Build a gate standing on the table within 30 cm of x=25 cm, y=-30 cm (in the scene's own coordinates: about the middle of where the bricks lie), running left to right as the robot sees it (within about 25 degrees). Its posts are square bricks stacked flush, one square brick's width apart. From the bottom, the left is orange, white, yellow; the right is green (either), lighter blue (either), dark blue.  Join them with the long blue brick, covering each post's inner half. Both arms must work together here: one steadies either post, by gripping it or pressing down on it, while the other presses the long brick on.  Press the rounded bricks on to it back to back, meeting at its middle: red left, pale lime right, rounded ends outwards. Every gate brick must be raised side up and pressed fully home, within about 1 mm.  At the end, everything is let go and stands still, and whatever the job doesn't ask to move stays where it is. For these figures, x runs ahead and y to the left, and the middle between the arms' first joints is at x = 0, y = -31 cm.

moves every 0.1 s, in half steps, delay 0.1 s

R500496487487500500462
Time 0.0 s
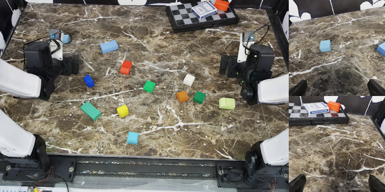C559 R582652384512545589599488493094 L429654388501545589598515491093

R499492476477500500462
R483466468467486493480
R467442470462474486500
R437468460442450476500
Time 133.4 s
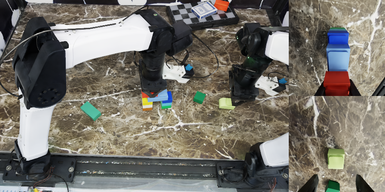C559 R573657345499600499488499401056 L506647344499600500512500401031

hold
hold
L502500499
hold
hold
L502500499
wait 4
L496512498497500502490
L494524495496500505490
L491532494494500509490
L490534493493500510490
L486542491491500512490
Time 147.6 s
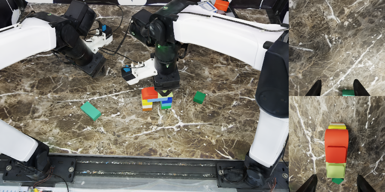C559 R515642345501600498488502599064 L462645365519594527580501440049

R635468480
R605472483503498500500
R569478488
R532484496
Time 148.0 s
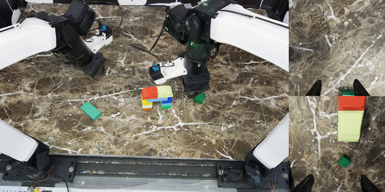C559 R534639342500600498491502600070 L462645365519594527580501440049

R518490497
R512488499
R512486499
R512486499
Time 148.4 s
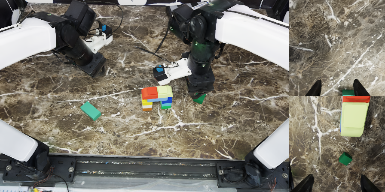C559 R535639342501600497489503599070 L462645365519594527580501440049

R512486499
R509488498
R509492498
R506496498
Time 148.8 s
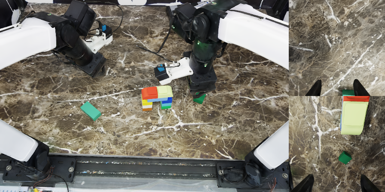C559 R536638342500600499487501599070 L462645365519594527580501440049

R506498501
hold
hold
hold
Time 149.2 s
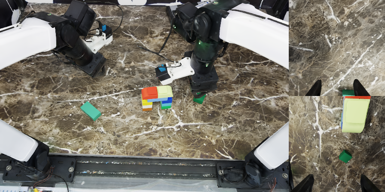C559 R536637341500600499487502599070 L462645365519594527580501440049

hold
hold
hold
hold
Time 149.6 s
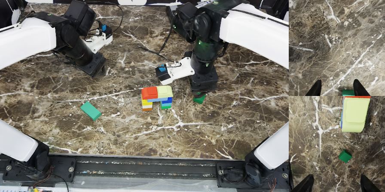C559 R537637341501600499487501599070 L462645365519594527580501440049

hold
hold
hold
hold
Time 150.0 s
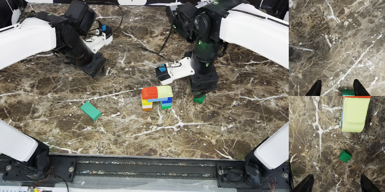C559 R537637341501600499487501599070 L462645365519594527580501440049

hold
hold
hold
hold
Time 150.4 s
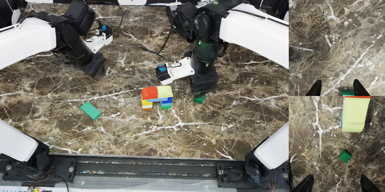C559 R537637341501600499487501599070 L462645365519594527580501440049

done
